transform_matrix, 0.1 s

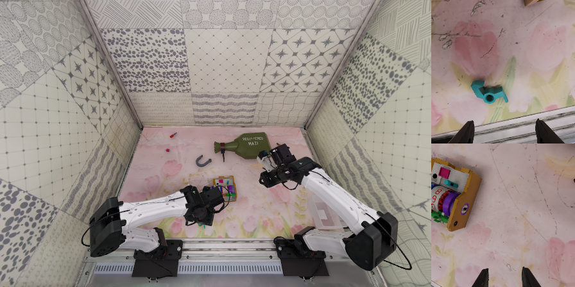R 246 -160 166, 29 28 -92, 43 -89 -13, 31. L 103 115 83, 7 -8 -99, -22 -97 6, 57. Camera -128 62 882, 63 0 -77, 0 -100 0
right matrix: 0.854 0.434 0.287 0.246 0.360 -0.891 0.277 -0.160 0.376 -0.134 -0.917 0.166; gripper: 0.031
left matrix: 0.973 -0.221 0.068 0.103 -0.215 -0.973 -0.077 0.115 0.083 0.061 -0.995 0.083; gripper: 0.057

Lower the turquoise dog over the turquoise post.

right matrix: 0.912 0.340 0.228 0.244 0.212 -0.869 0.446 -0.170 0.350 -0.359 -0.865 0.156; gripper: 0.030
left matrix: 0.980 0.035 0.195 0.096 0.030 -0.999 0.032 0.126 0.196 -0.026 -0.980 0.073; gripper: 0.058
